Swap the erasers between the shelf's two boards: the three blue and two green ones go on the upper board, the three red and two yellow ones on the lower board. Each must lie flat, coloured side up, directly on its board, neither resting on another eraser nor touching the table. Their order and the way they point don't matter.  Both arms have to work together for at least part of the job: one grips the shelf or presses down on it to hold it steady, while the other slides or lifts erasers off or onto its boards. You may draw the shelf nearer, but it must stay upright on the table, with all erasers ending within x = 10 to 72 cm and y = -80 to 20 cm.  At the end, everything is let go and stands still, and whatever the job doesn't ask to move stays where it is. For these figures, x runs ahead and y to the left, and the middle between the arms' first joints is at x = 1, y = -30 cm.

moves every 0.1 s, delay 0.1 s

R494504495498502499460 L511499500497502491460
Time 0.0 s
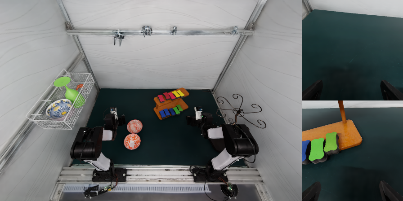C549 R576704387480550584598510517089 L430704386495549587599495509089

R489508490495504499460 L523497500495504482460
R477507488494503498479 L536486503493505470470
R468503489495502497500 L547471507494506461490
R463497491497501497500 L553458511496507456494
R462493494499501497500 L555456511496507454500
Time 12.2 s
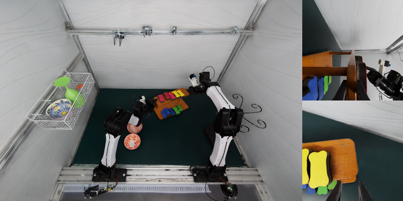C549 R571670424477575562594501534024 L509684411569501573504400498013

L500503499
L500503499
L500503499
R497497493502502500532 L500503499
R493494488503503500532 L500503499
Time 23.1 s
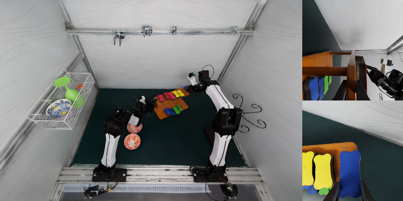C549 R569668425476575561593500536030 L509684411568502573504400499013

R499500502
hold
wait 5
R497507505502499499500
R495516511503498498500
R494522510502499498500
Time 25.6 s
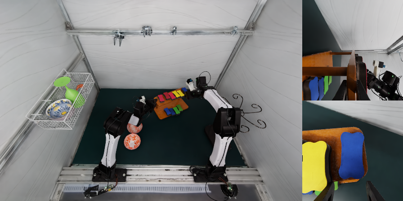C549 R569679420479577560594499534047 L509684411568502573504400499013

R464469471517516507500
R442473473522504508500
R439477474525500508500
R443474477526501509500
R446469481529504511500
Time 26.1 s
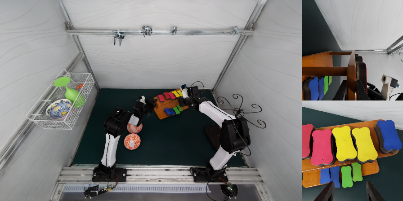C549 R548678402479566572596499529047 L509684411568502573504400499013

R448465482531506513500
R452470483528507513500
R456476484525507512500
R465479489521506511500
R472483492517505509500
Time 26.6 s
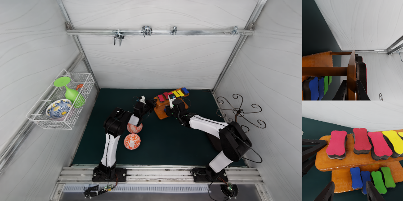C549 R526677391473546585595499531047 L509684411568502573504400499013

R480488508511502506500
R484492521507499504500
R492497524503500502500
R495495522502501501500
R500489515503502501500
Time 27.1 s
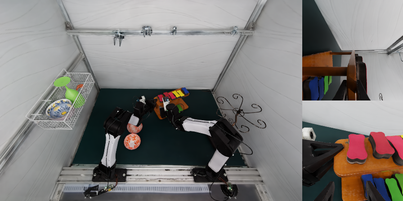C549 R517680393471539587595498532047 L509684411568502573504400499013

R501487511503501502500
R502486508503501502500
R502486508503501502500
R501487507503501502500
R501486507503501502500
R501488506503501502500
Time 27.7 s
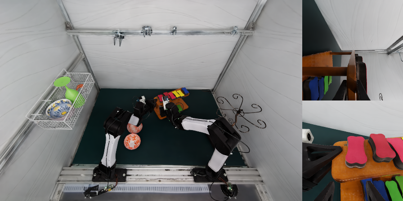C549 R517680395471539588595498532047 L509684411568502573504400499013

R501492504
R501495502
R500497501
R500497500
R499498500
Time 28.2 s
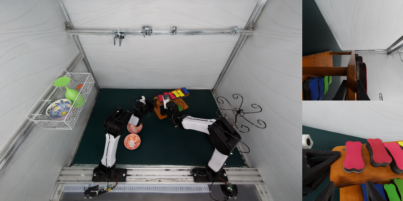C549 R517678396472537589595499531047 L509684411568502573504400499013

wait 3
R499502507498500500500
R499505513497499499500
R497507520497499498500
R497515521496498497500
R496518517496499497500
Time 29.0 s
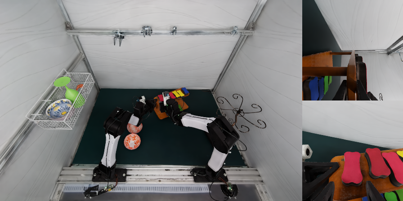C549 R516674401471534590595500531047 L509684411568502573504400499013

R497516513497501499500
R498512506497501499500
R499510502
R501509500
R501510500
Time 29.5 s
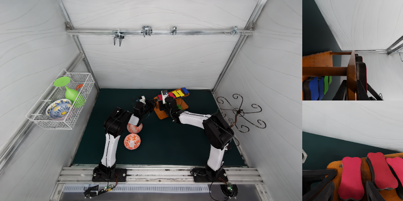C549 R515676406471535589595500531047 L509684411568502573504400499013

R501510500497500499500
R501510500497500499500
R501508499
R501505499
R501502499
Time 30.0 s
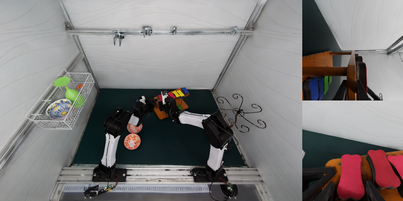C549 R515678406472537589595499530047 L509684411568502573504400499013

hold
hold
hold
hold
R500500500500500500476
R500500500500500500476
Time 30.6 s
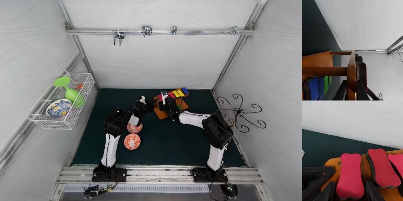C549 R515679406472537588595500530042 L509684411568502573504400499013

R500500500500500500487
R500500500500500500493
R500500500500500500493
R500500500500500500493
R501492495500500499490
R501483491499500498490
R506480480499501498490
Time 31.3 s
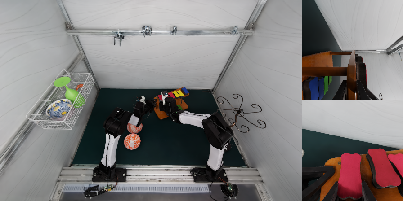C549 R516679406472538588595500531031 L509684411568502573504400499013

R513476470500503499490
R518475454503503502490
R520480441505502505490
R520490439505500504504
R517493444505499505500
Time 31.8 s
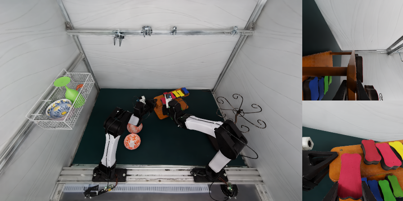C549 R521674391472538588595500530031 L509684411568502573504400499013

R505506464508494504490
R494520479509488504490
R487537495509486502490
R483547503508484502490
R480540518507489501490
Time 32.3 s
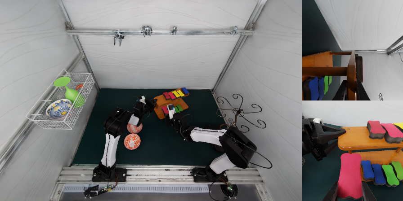C549 R522689378461537585591500541031 L509684411568502573504400499013

R479528530506494502490
R475512536507496503490
R474503540508497504490
R482503530505498502490
R490510519502500500490
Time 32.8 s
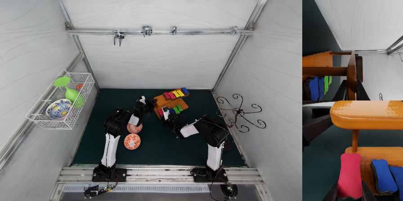C549 R516703389459538583590499545031 L508684411568502573504400499013

R496506508
R497502504
R498497502
R498495502
R498495502
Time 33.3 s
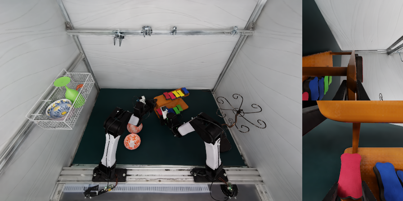C549 R515706392459539583590499544031 L508684411568502573504400499013

R498495502
R498495502
R498496502
R499498501
hold
hold
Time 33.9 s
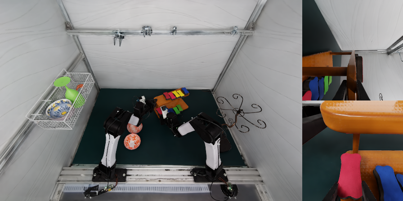C549 R514705393459537583589499545031 L508684411568502573504400499013

hold
hold
R497503502500498500490
R495504504501496501490
R495510505501496501490
R496513505500496501490
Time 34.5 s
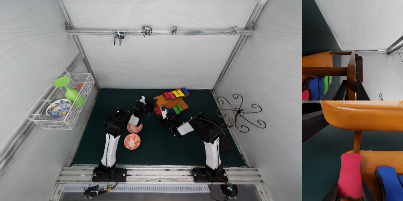C549 R514706393457536583589499546031 L508684411568502573504400499013

R498512505
R499508504
R499503503501500501490
R499501502
R499499502500500501517
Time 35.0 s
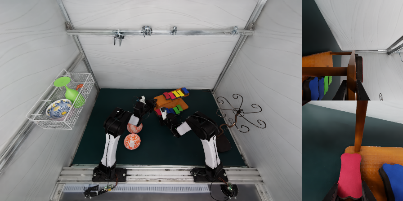C549 R513712395456537581588499548031 L508684411568502573504400499013

R500499501500500501517
R500499500500500500513
hold
hold
hold
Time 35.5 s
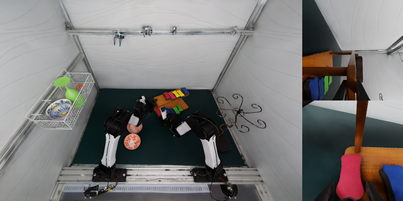C549 R513712395455537582588499548047 L508684411568502573504400499013

R505497492500501500500
R509495483500502500500
R516494472499503501500
R521489467499504501500
R528496461493503499500
R533505459487501497500
R536506467488499496500
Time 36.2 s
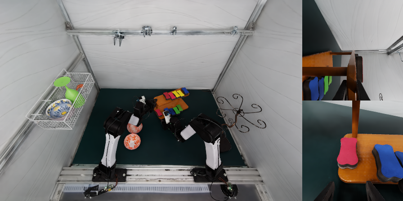C549 R521712384458542580588499547047 L508684411568502573504400499013

R535506474490496494500
R537503492495496496500
R535499503499495498500
R526501512499497499500
R517504515498498499500
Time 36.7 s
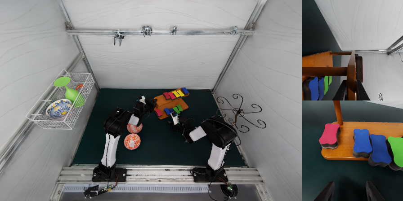C549 R536712381460548578589500546047 L508684411568502573504400499013

R503501515500499500500
R494500515501499501500
R495503507
R498502502
hold
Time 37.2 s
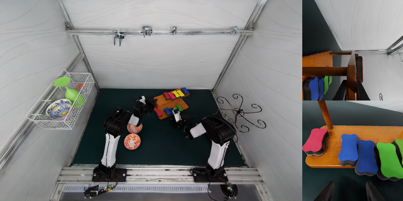C549 R538712387460547579589500546047 L508684411568502573504400499013

hold
hold
R498500499
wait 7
R509498500500504501500
R518494499501508502500
R525494496501510502500
R529493493501511502500
R522492502501509502500
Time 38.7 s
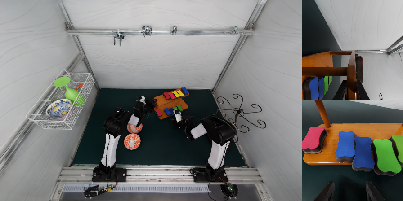C549 R541713386462548579590501543047 L508684411568502573504400499013

R513491511502507502500
R503496511501503500500
R496499510500500499500
R497503505
R500506501
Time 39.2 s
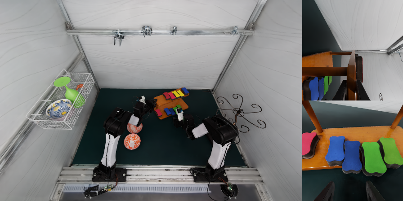C549 R544710389465545582592502539047 L508684411568502573504400499013

R502506499
R503506499
R502505499
R502505499
R502504499
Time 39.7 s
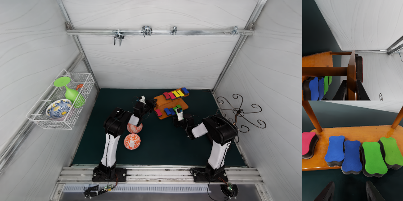C549 R544711389465546581592502539047 L508684411568502573504400499013

R502503500
hold
hold
hold
hold
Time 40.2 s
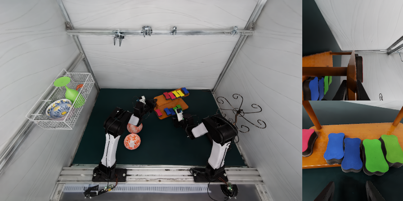C549 R544712389465548581592501539047 L508684411568502573504400499013

hold
R500501506500501500500
R501504512499503499500
R499504517498502498500
R498504517498502498500
R495500515500500499500
R493498513501499500500
